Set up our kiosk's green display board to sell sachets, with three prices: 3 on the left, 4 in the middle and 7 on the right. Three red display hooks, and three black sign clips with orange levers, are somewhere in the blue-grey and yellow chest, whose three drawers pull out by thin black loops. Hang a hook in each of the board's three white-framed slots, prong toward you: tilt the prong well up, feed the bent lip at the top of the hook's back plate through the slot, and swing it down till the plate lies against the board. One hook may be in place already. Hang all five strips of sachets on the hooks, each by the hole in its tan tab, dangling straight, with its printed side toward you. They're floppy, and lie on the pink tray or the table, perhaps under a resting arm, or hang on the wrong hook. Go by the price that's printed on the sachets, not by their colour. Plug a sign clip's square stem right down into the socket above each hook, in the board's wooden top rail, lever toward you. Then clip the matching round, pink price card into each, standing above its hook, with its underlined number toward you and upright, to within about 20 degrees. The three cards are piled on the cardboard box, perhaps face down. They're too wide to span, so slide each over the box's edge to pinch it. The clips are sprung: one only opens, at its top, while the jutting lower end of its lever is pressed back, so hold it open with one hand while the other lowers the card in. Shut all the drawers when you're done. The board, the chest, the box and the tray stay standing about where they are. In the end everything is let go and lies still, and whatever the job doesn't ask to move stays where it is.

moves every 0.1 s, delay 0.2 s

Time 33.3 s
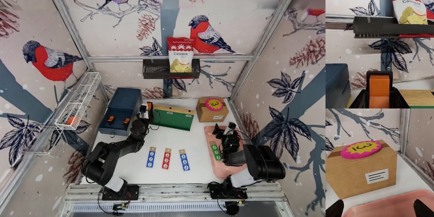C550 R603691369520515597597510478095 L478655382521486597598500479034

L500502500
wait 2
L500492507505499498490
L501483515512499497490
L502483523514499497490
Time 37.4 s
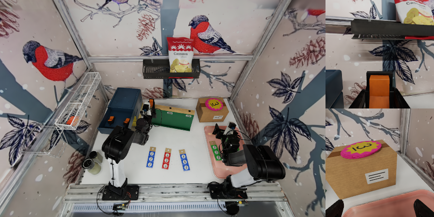C550 R603691369520515597597510478095 L479661395518471594598500481034

L501508500
L501506500
L501506500
L501506500
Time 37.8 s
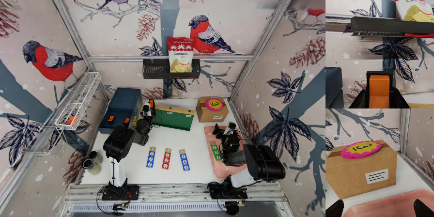C550 R603691369520515597597510478095 L479663395518471594598500481034

L501506500
L502504501
L502502501
L502502501
L501502501
L501502501
L501502501
L501502501
L501502501
L501502501
L500502502
L500502502
L500502502
L500502502
L500502502
L500502501
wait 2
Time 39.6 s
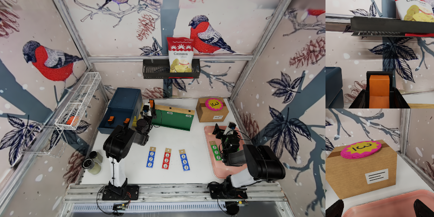C550 R603691369520515597597510478095 L479663395518472594598500481034

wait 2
L500501500
L500500500
L500499500499500500514
L500498500500500500513
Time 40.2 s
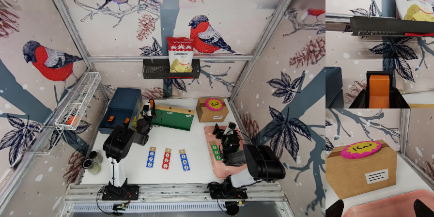C550 R603691369520515597597510478095 L479663395518472594598500481034

L500497500500500500510
L499491498503500499500
L498499484498500501500
L496506471494500503500
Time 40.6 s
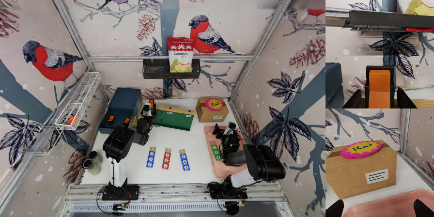C550 R603691369520515597597510478095 L480665396518476595598500481045

L487515463483499506500
L480518465476498509500
L473501471477497507500
L472491475479497505500
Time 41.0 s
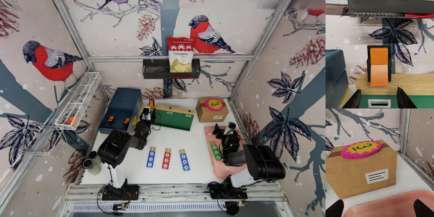C550 R603691369520515597597510478095 L477672386519495598598503481045

L470492478479496505496
L471497479478497505500
L474494480478498505495
L474486480480498505500
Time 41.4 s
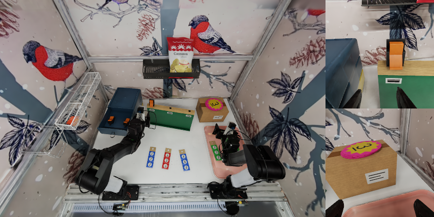C550 R603691369520515597597510478095 L467668378514518597599505485042

L474481478480498504500
L474480476480499504500
L472481474478499505500
L471481473477499505500
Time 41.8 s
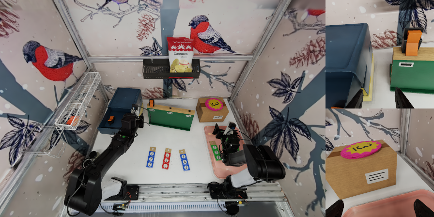C550 R603691369520515597597510478095 L459664373509537593599507488040

L469482472475499507494
L467484471474500508494
L461494474469500510500
L455507477463499511500
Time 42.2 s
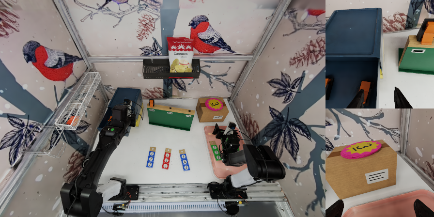C550 R603691369520515597597510478095 L448656365502558581599508492036

L449515479458498512500
L446516479456497512500
L445510492463496512500
L445505506470496512500
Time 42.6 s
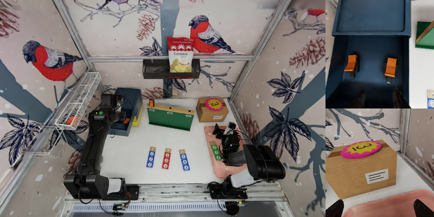C550 R603691369520515597597510478095 L432655360490583554599515495035

L453510523485497510500
L461515536498498508500
L477524525501500505500
L487526519503500502500
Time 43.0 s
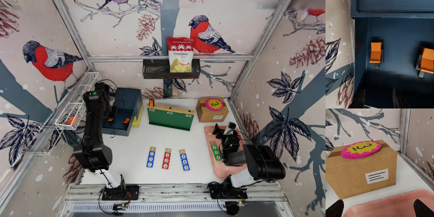C550 R603691369520515597597510478095 L417659364480594526598522496035

L492520516503501502500
L493509516505501502500
L493498519508501502500
L494497517508501502500
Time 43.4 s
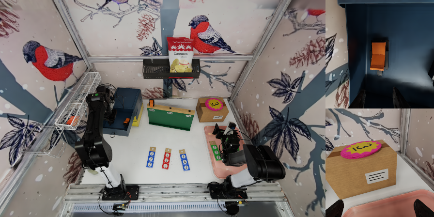C550 R603691369520515597597510478095 L414667364479596520597522496035

L494497516507501502500
L494498515506501502500
L495497513506501502500
L496498510504501502500
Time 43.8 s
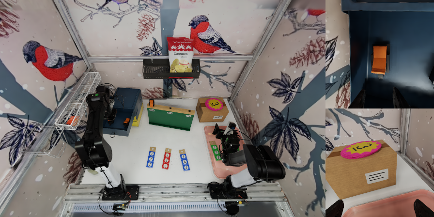C550 R603691369520515597597510478095 L414667366479595523597523497035

L498499507503501501500
L499500503
hold
hold
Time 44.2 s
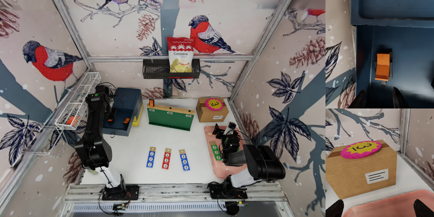C550 R603691369520515597597510478095 L413666369478594527597524497035

hold
hold
L500504504501499500500
L499508509503498501500
L498513510503498501500
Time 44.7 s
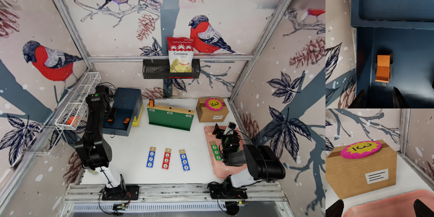C550 R603691369520515597597510478095 L412667369478593528597524497035

L497515509503498501500
L497510508503498500500
L498508505503498500500
L498505503502498500500
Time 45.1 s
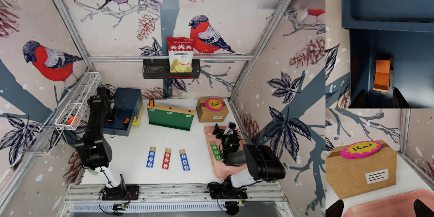C550 R603691369520515597597510478095 L412671370477593528597525497035

L499507500
L500505499500498500500
L500505498
L500504497500498499500
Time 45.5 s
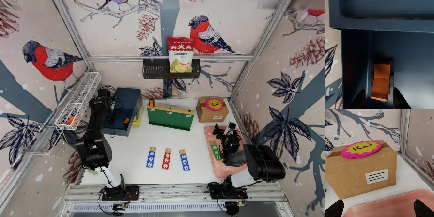C550 R603691368520515597597510478095 L412675371477593527597525497035

L499502498
L499498499
L500496500
L501496500
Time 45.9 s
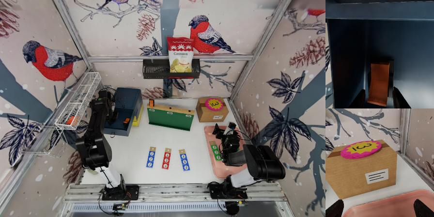C550 R603691368520515597597510478095 L411677370477594526597524497035

L501497500
L501497500
L501496500
L501497500
L501497500
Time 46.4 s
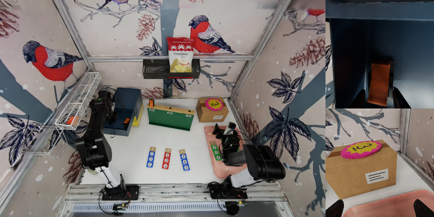C550 R603691368520515597597510478095 L411677370477594526597524498035

L501497500
L501497500
L500498500
hold
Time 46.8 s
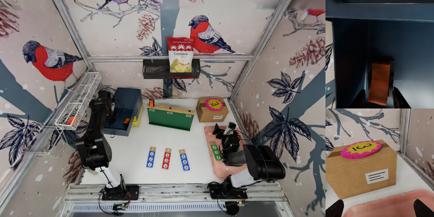C550 R603691368520515597597510478095 L411677370477594526597524499035

hold
hold
L500500500500500501480
L500500500500500501480
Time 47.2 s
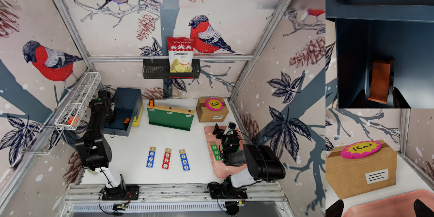C550 R603691368520515597597510478095 L411676370477594527597524499035

L500500500500500500489
L501500500499500500492
L501500500500500500492
L501500500500500500492
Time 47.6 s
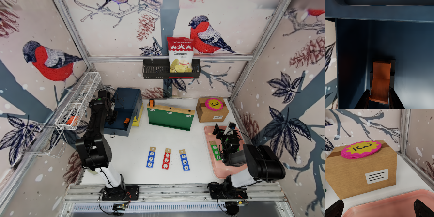C550 R603691368520515597597510478095 L411676370477594527597524499024

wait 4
L504489486494500499490
L509478472488500498490
L510461473489500498490
L509453479492500499490
L511452498503498499490
L513457515510496499490
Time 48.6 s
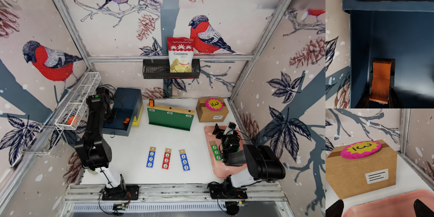C550 R603691368520515597597510478095 L413666366478594524597523499024

L535470527521497496490
L555477535531498494490
L572485525534499492490
L576476517538499492490
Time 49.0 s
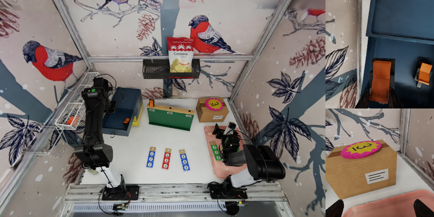C550 R603691368520515597597510478095 L423651370479589541598521503024

L574467515540498492490
L572466515540497491490
L573469516539497490490
L574471515539497490490
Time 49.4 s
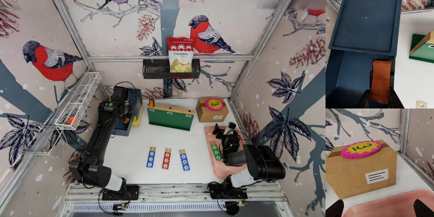C550 R603691368520515597597510478095 L447648369489576564599514502024

L575471513539498489490
L575469511540498487490
L572474508538499487490
L569478505536499487490
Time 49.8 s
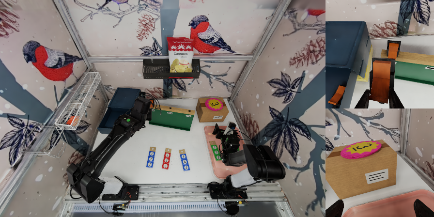C550 R603691368520515597597510478095 L475646368499553585600506497024

L565484504532499488490
L563491504529500489490
L560496503527500492490
L556497500526501493490
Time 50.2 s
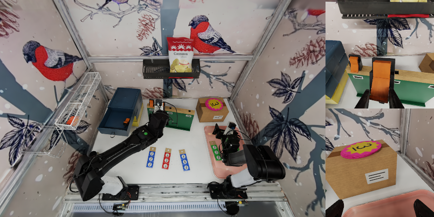C550 R603691368520515597597510478095 L499646366510526596600498491024

L554494499526501492490
L551494497525501492490
L550499497523501494490
L549505496520502496490
